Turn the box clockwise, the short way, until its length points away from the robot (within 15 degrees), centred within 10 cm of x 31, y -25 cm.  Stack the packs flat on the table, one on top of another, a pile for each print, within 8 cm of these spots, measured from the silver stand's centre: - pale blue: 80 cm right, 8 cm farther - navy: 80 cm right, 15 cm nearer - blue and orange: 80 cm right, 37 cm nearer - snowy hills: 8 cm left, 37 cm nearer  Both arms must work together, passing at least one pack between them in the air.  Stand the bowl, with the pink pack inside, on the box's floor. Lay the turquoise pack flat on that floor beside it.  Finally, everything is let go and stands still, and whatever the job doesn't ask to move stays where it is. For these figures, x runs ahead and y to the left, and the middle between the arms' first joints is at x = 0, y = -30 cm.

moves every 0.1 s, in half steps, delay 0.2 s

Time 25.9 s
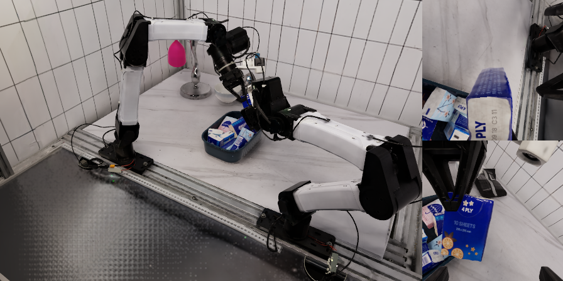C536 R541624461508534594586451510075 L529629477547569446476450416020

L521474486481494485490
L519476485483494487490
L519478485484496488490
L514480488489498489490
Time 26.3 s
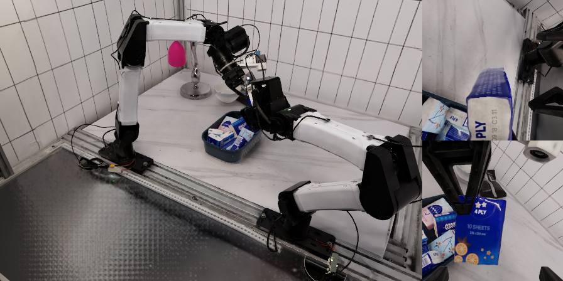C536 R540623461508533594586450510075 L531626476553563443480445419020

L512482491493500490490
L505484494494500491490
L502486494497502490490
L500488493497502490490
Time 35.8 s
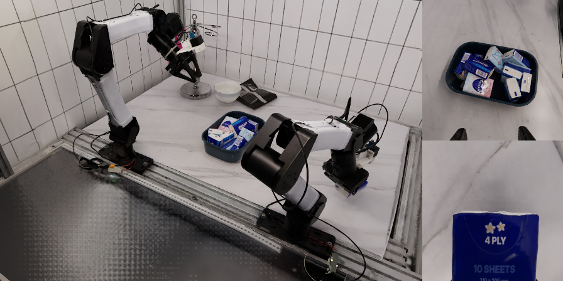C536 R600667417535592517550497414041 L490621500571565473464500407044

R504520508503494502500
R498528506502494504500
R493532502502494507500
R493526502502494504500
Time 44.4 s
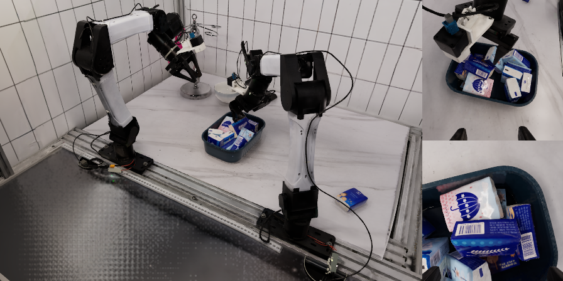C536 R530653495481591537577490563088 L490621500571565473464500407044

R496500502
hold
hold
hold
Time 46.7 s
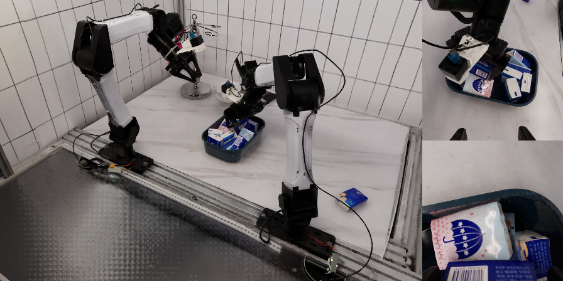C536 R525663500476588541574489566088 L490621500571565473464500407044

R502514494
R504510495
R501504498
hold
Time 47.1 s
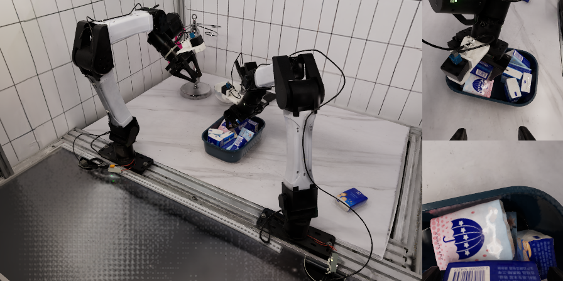C536 R525664499476588541574490566088 L490621500571565473464500407044

hold
hold
hold
R503500500500500500468
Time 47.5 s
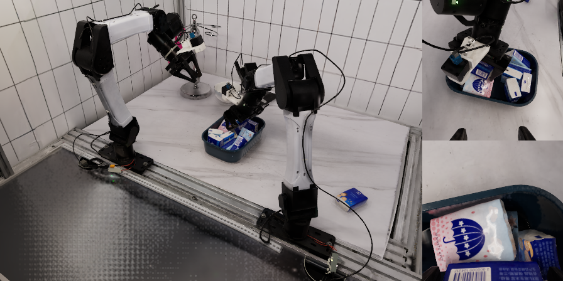C536 R525664499476588541575490566088 L490621500571565473464500407044

R503500500500500500468
R503500500500500500482
R503500500500500500494
R503500500500500500495
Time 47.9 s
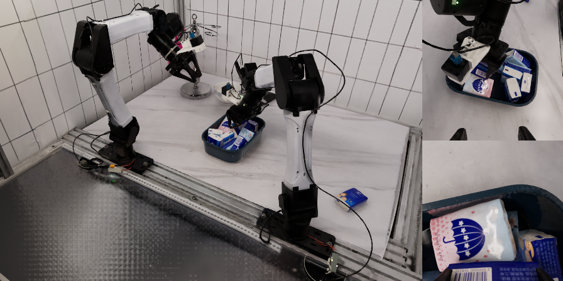C536 R525664499476588541575490565063 L490621500571565473464500407044

R503500500500500500495
R503500500500500500505
hold
R503482500
R502464501
R500434500
R500406500
R500388500
R501382496
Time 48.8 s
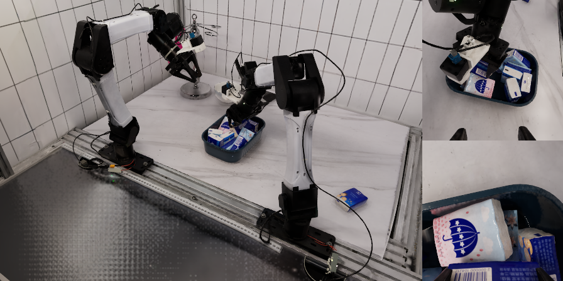C536 R525662499476588540575491566063 L490621500571565473464500407044

R502408491
R502436491
R503462487
R502470491
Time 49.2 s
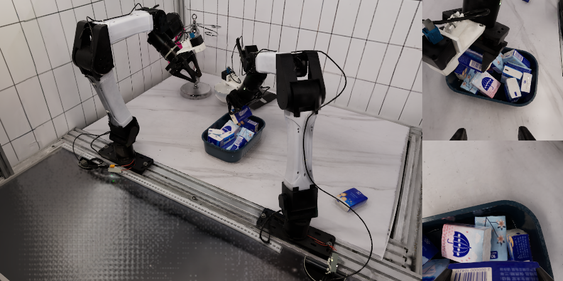C536 R525650501476588541575490565063 L490621500571565473464500407044

R501466498
R500466503507498500500
R499464504509498502500
R498468506509498502500
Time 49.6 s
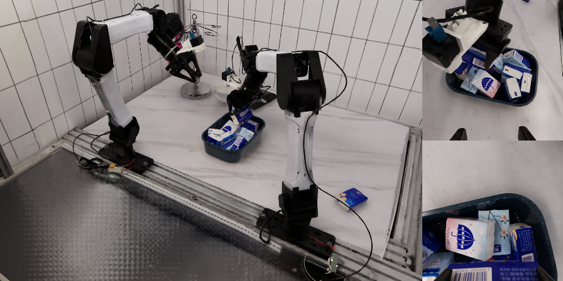C536 R525650499476589538575492566063 L490621500571565473464500407044

R498480503
R499496502
R498506499
R500508500
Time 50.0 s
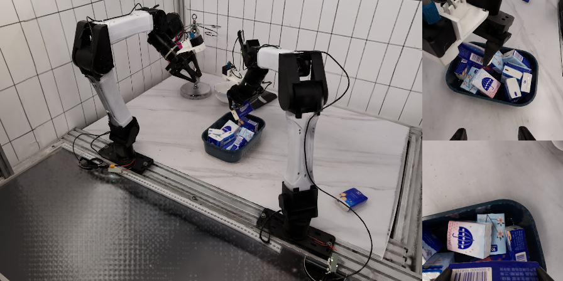C536 R525645499476587542575490565063 L490621500571565473464500407044

R498508499
R500508500
R500508500
R500508500
R498508499
R498506499
R498506499
R529502489492502497500 L510510500499492502540
R557496481486504492500 L523520500499482504540
R553496480486504495500 L520518500499482504526
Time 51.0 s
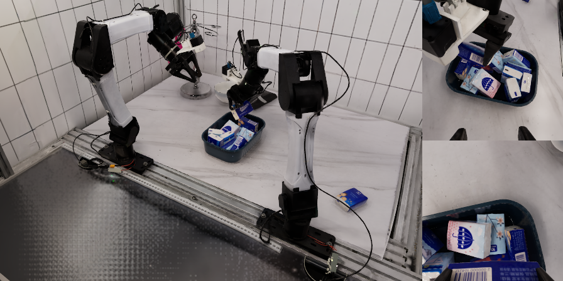C536 R525645499476587542574489566063 L490621500571565473465500406054

R564488476486504492500 L525512507502476504506
R566484473484502491500 L529510515505470504500
R577480466480502490500 L535518514504464505500
R561480473486502492500 L526512515505470504500
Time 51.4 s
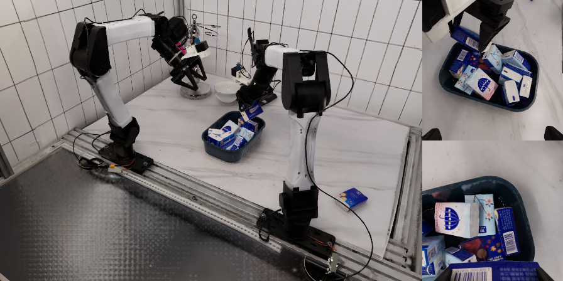C536 R535646497480591536576492564063 L494626498570567476472495404089

R566490467483502492500 L529508522506466502500
R568498461480502490500 L532510524506464502500
R580494458477502487500 L537516521506462505500
R566492470483502489500 L530508520506468502500
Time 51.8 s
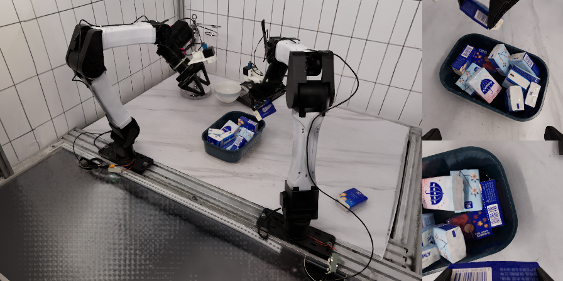C536 R545644494484594531578493563063 L498630497569570483482493402089

R570502468480502487500 L531506526507464500500
R572514462475502486500 L533508526507462500500
R584518459473502487500 L537514524508460503500
R570516465477502487500 L532504524507466500500
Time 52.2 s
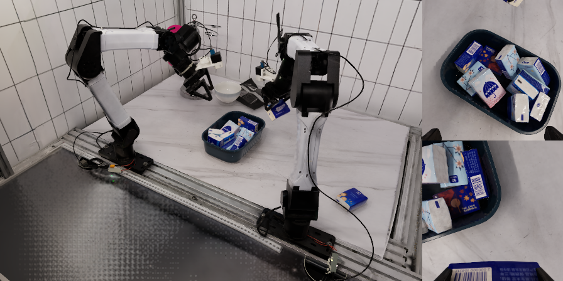C536 R556641491488596526579493561063 L502634497567574491495492400089

R571518464477502487500 L532508530507464500500
R572520462474502488500 L534516528506462502500
R580524461473502487500 L539524525505460504500
R568520467476502489500 L533514523504466501500
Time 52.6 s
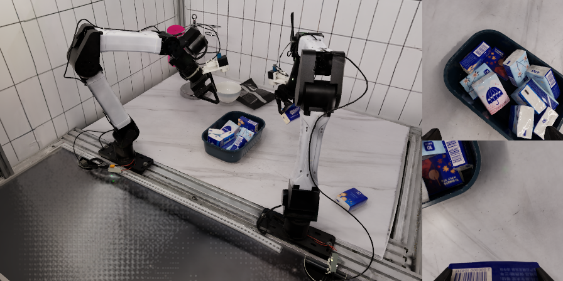C536 R567643487493598519580494559063 L507637497565576500508494401089

R569522462476502489500 L532512527506464499500
R572520462476500489500 L534512528507462500500
R582522459474502488500 L539518525506460502500
R568520464476502489500 L533512523506466499500
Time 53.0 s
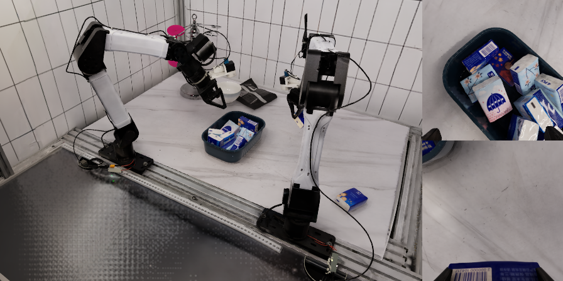C536 R578645484498599512582495557063 L511642497561579508521494402089

R568522461473502489500 L534506528507464498500
R569524459473500489500 L538498529508462496500
R578528457471500488500 L546504525508460499500
R564524459474502491500 L541494526508466496500
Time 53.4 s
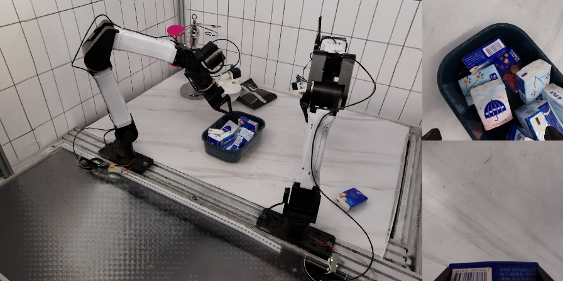C536 R590648481503600504583495555063 L515648496555582515533495406089

R567526458474502491500 L541492529509464494500
R567528458474500491500 L542492530509462494500
R577532458472502491500 L549498528508460496500
R562528462473500492500 L540496523508468496500
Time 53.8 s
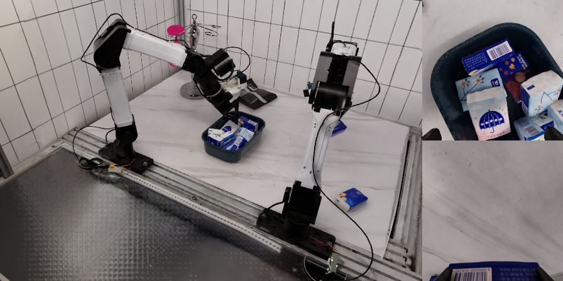C536 R601651477507600497584496554063 L519652496548585522546497411089

R563532460473502492500 L537496524508466496500
R561534456472500491500 L536496525508464496500
R571542456472502491500 L543502523508460499500
R556534463475500493500 L531502522507466500500
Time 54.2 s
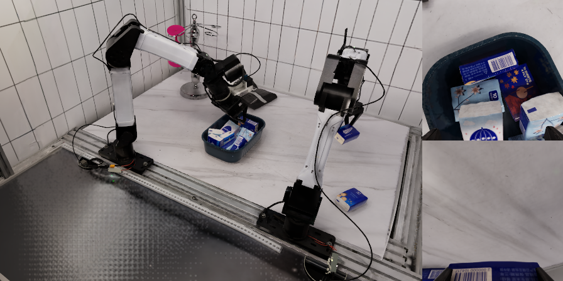C536 R611656474511599490586496552063 L525655497543586528557498418089

R558542461475500493500 L524504521507468500500
R556544467476500492500 L520500520507470500500
R556550470479500491500 L523500520507470500500
R551548473480500493500 L522500517507474500500
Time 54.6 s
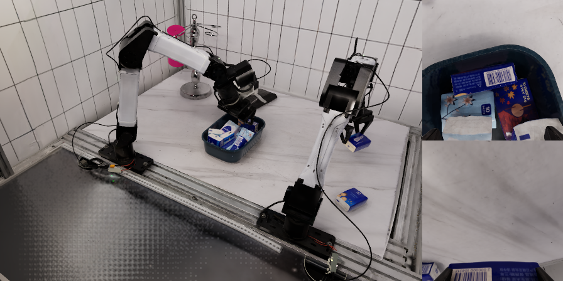C536 R620662469513597481587498550063 L530658497537587533567500425089

R537544475482500494500 L513496520508480499500
R524542478485498496500 L505490519508484499500
R513540483487498497500 L503484520510488497500
R507540480486498499500 L504484518510492497500
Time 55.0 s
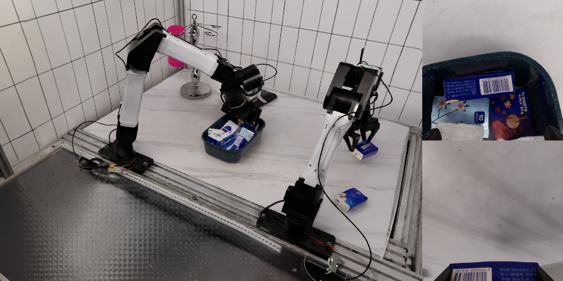C536 R627668468516596477587497549063 L533661497533588535573501431089

R503540480484498501500 L505486516510494497500
R501538478484498501500 L505486516510494497500
R500538477483498502500 L506486515508494496500
R499536474483498502500 L506490509507496498500
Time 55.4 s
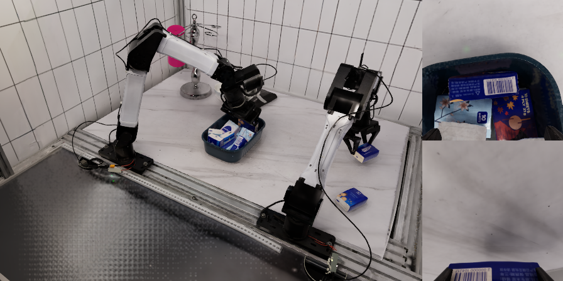C536 R629672468518596477587495549063 L533660498532587537574502433089

R499536474485500503500 L504496505
R498530473485500503500
R498524473485500503500
R497520475485500503500
